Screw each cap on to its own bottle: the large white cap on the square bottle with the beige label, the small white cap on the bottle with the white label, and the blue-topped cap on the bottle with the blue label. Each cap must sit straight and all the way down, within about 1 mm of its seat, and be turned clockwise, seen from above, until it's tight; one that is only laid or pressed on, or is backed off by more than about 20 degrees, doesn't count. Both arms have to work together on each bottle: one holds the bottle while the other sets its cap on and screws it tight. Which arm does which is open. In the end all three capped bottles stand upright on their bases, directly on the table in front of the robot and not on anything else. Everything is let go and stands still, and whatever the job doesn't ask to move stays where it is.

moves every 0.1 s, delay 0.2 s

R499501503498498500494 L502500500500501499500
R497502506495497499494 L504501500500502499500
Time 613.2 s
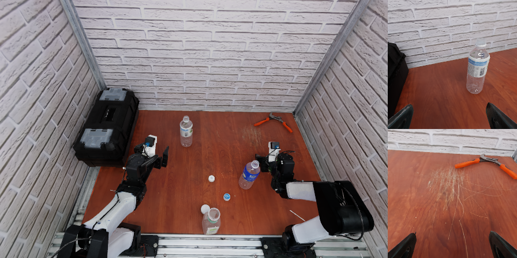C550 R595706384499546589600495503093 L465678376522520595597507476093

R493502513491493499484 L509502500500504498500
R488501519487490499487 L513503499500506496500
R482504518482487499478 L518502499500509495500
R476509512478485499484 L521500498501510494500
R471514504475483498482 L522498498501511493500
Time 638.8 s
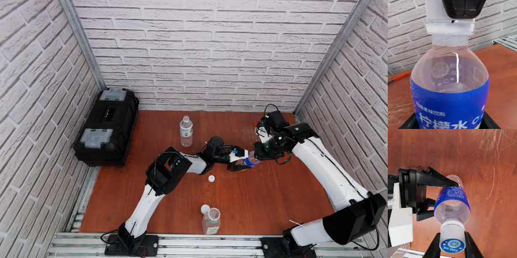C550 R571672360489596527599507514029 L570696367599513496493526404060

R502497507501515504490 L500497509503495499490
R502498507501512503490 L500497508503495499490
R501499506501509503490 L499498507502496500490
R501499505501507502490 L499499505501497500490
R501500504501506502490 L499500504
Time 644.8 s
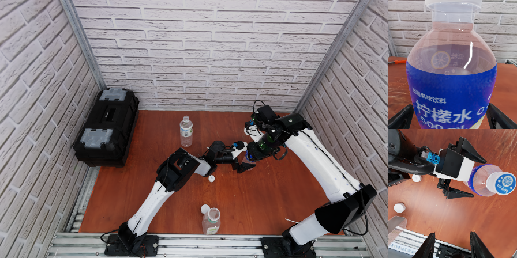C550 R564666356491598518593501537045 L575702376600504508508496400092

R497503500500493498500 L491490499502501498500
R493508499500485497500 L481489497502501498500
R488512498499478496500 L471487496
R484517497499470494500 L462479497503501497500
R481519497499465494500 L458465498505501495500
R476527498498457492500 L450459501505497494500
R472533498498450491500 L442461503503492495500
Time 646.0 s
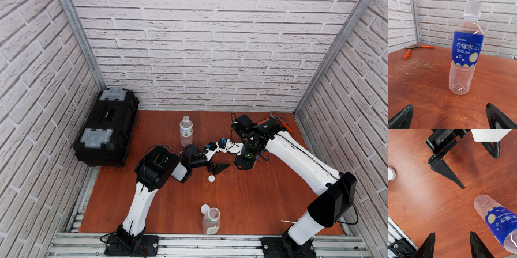C550 R549682355494599509529494595045 L538704377594511533534490407092

R464552501496447493500 L421475535509448499500
R466553501496454493500 L419474535510448499500
R467553502496459494500 L418473534510449498500
R470548503497466495500 L425473532510453498500
R473542504498472496500 L431473529510458498500
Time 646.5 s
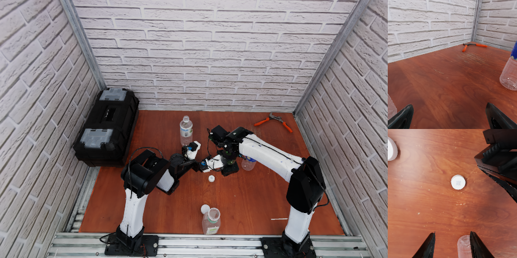C550 R535701356499600502469498595045 L512703387559513580581497441092

R479531505499479498500 L446475522509467498500
R484523504499484498500 L457477516508475497500
R491515502499489498500 L472481509507484497500
R495510500499493498500 L483483505506490498500
R498508497498495497500 L490485503505494498500
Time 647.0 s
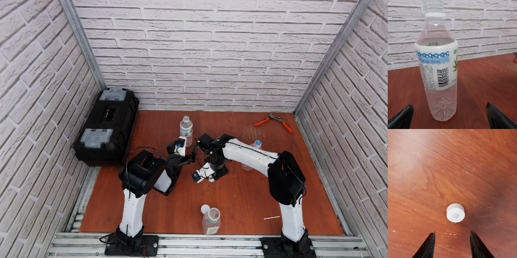C550 R528712358499600501448499585045 L494699395524507597597501476092

R499508496498496497500 L493488502504496498500
R500508496498496496500 L495489501503498498500
R500508496498496496500 L496489501503499498500
R501507496498497497500 L497490501503499498500
R503505496498498497500 L497491501
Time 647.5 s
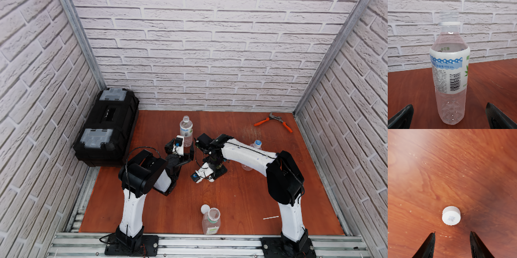C550 R526713358499600501445499584045 L492698396520505598598501480092

R504502497 L498492500
R503501498 L499494500
R502501498 L500495500
L500497500
hold
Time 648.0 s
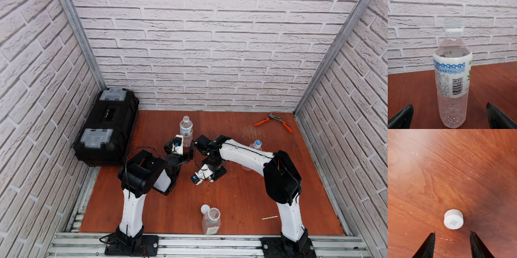C550 R527714357502600500444501583045 L492696396520502598598500480092

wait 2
R500505501 L504502509
R501510503 L508503518
R501518503 L511504532
R501525504 L513513540497500502500
R502525503 L510525536493501504500
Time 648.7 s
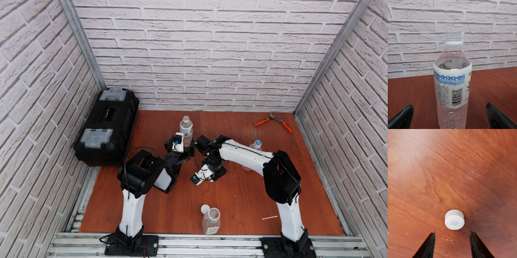C550 R527715357502600500443502582045 L493690401519496598598498481092

R501522504 L509529529492501504500
R500513504 L507529516492502504500
R500508505 L507527508493503503500
R501506504501501501492 L506525503493503503492
R502505503500501501492 L506523502494503503492
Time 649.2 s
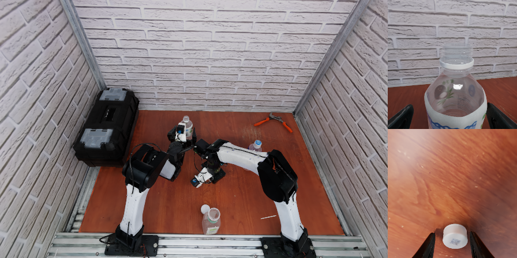C550 R527721357503600499443502582045 L495691411516497599599499483092

R503505502500501500484 L505522502494503503484
R503505502500501500484 L505521502495502503484
R502505501500501500484 L504518501496502502484
R502504500500501500484 L503511501497501501484
R502504500500501500492 L502504500499501500484
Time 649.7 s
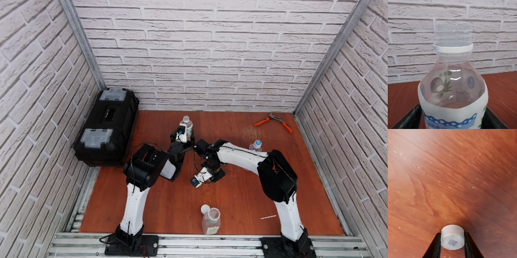C550 R527721357502600500443501582029 L495696412518502598598500482067

R502504500500500500492 L501500500500500500484
R502504500500500500492 L501500500500500500484
R502504500 L501500500500500500492
R502504500 L501500500500500500492
R502499499 L500496500500500500492
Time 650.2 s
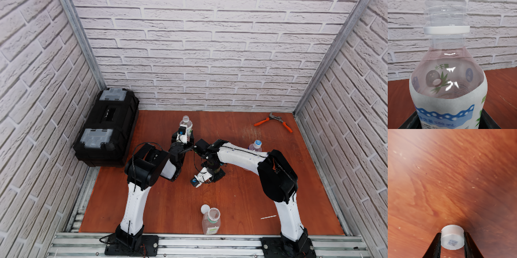C550 R527721357502600500443501582029 L496697412519503598598500481061

R502494499 L500493500
R501475501500503501490 L502485496500502500490
R500457503501507502490 L503478492501505501490
R497430507504516505490 L508476481501512502490
R493410510507524509490 L510474472503518503490
R494397510509531513490 L513479463504523505490
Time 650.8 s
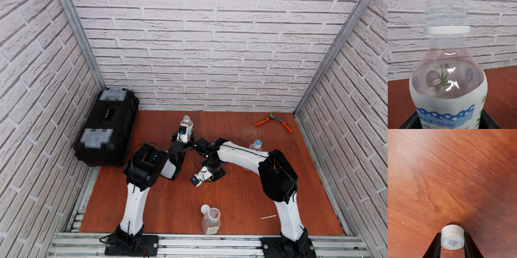C550 R526716359502600500447501585029 L497695410523505597597501477061

R495392509510535516490 L516484459506527507490
R496397508509536519490 L521489453509530511490
R496403508508537521490 L525489449513532514490
R495419508506532520490 L527487449518531518490
R493431509505527520490 L527487451522529520490
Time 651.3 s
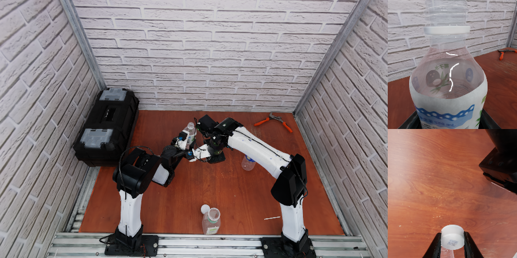C550 R521681366485598517483481597029 L502696396551509586585509448061

R493449507504519516490 L523489460521524518490
R494463505502514513490 L518490467520519516490
R496477501501509509490 L511490477514512510490
R497486499500506506490 L506490484510507506490
R497490499499503504490 L504489489507504502490
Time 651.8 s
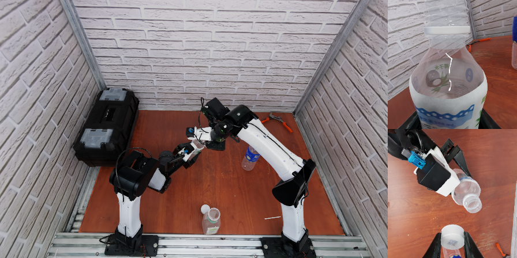C550 R519664370475593528509474596029 L508696384571508570564535431061

R497490499500502504490 L502489492505503501490
R497490499500502504490 L501489493505502500490
R497490499501502504490 L501489493504501500490
R498490499501501504490 L501489495504501499490
R498490500501501503490 L501489497504500499490
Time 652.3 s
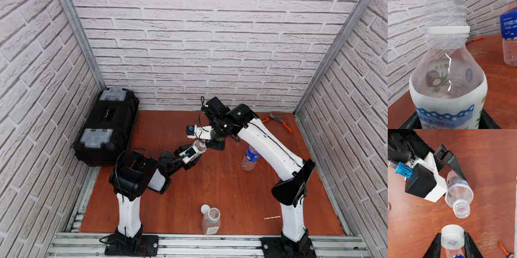C550 R519664370475593527512475596029 L509696382573508568560539430061

R499491500501500503490 L500493500
R499493500 L499497500
hold
hold
hold
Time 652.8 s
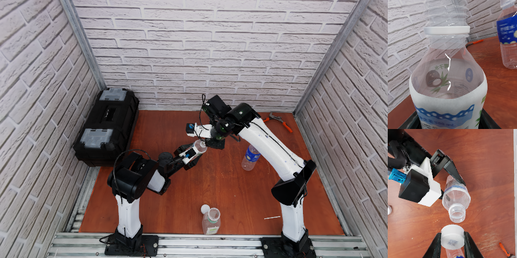C550 R518662370472592527513475596029 L510694381574505567560541431061

hold
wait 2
R500502503500500500504
R498504507
R497507508500501500500
R494510510
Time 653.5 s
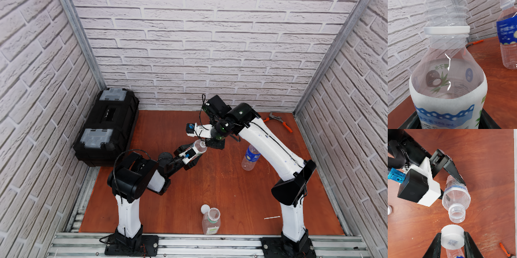C550 R518662370472592527513475596029 L510694381574505567560541431061

R492513509
R492516509
R490524511
R488529512
R487530513
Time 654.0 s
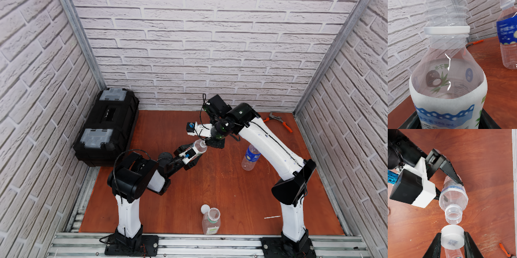C550 R518664372472592528514475596029 L510694381574505567560541431061

R487529513
R489521511501501501500
R492517508 L501496501
R495512505499502500500 L501496501
R496509504499503500500 L501496501
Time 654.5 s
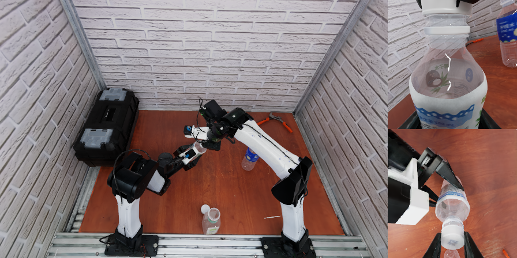C550 R515671374472592528514475596029 L509695381573506568560541431061

R496510504498503500500 L501496501
R496510504498503500500 L501496501
R497509504497508501500 L501497501
R497509504495513503500 L501497501
R497509505493518505500 L501497501
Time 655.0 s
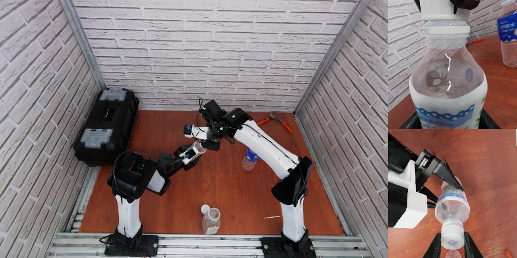C550 R515671374471592528518476595029 L509695381573506568560541431061

R497509505493520505500 L501497501
R497509504492521506500 L501498501
R497509504492521506500 L501498501
R498509505490528508500 L501498501
R497509504487535510500
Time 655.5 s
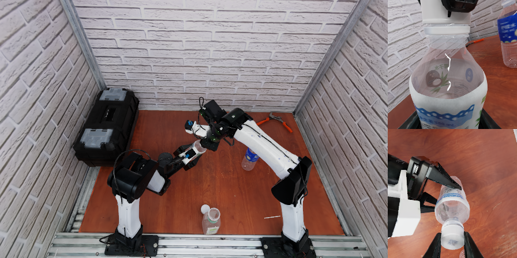C550 R515671375471591528540485590029 L509694381573506568560541432061

R498507503482551515500
R499505503477564520500
R501504502474573523500
R502503501472578524500
R502504500473573523500
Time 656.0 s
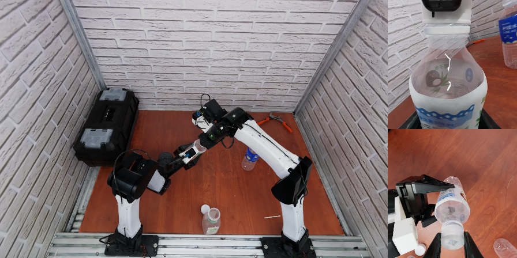C550 R516670375470591529585511552029 L509694382573505568561541432061

R502505501475568521500
R501506501483548514500 L499502499
R500506501489530508500 L499502499
R498504503494518505490 L498501501
R498504504496513504504 L497500502
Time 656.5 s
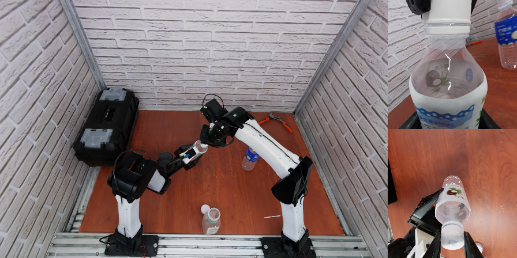C550 R517670375471592527593534485029 L510694381575505566559540430061

R498504504497511503500 L496500503
R497504504497511503500 L496500503
R497504504497510503500 L496500503
R497503504498508503500 L496500503
R497503504498507502500 L496499503
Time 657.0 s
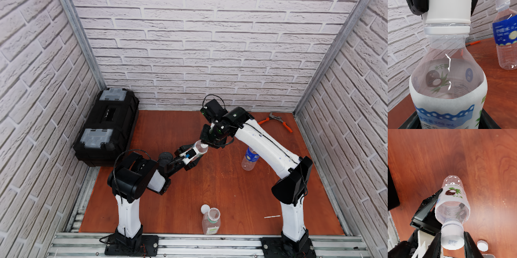C550 R517671374471592527591535479029 L511694380576506565558540429061

R497503503499505502490 L496499503
R497502503500503501490 L497499502
R498501503 L499497502
R498501502 L499497502
R499500502 L499497502
